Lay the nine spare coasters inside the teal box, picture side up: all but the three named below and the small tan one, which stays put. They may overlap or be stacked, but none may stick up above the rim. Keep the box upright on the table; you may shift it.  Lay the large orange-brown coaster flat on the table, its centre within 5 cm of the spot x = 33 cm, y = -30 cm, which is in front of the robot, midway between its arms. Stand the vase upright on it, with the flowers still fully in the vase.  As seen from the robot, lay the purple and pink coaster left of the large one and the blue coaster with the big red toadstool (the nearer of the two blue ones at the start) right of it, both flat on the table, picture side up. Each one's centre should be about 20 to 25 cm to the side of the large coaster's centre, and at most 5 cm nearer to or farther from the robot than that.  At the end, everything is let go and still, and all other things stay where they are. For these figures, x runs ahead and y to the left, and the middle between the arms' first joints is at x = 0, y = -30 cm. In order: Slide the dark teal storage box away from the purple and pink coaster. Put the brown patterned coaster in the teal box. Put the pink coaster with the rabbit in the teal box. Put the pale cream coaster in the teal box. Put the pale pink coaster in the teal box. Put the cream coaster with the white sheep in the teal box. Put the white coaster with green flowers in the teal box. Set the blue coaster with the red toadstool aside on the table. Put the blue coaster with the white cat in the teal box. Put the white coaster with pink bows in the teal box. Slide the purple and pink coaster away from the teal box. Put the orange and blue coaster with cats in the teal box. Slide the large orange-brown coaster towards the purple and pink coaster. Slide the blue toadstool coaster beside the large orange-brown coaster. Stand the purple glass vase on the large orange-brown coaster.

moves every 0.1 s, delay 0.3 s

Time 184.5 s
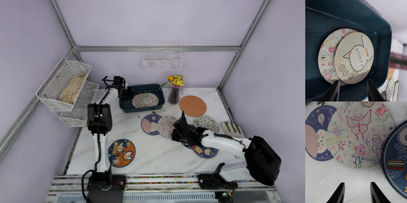C550 R537703343474586543594532491039 L470692420553572544575435515039

L498490498
L498492499
L498496500
L498501500
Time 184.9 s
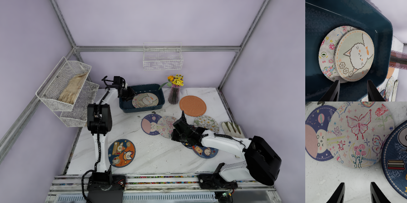C550 R537703343474586543594532491039 L470691419553573543575436517039

L498505500
L499505500
L499505500
L500504500
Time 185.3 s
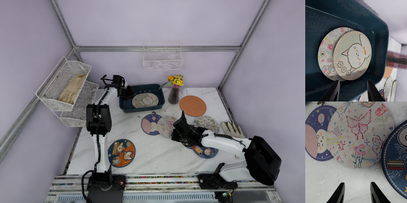C550 R537703343474586543594532491039 L470688418553572544574435517039

L500504500
L500504500
L500504500
L500504500
R507500502 L508503493501500501500
R515500504 L516503487502501502500
R523500506501501500500 L527499480504502503500
R530500506 L537487480508504503500
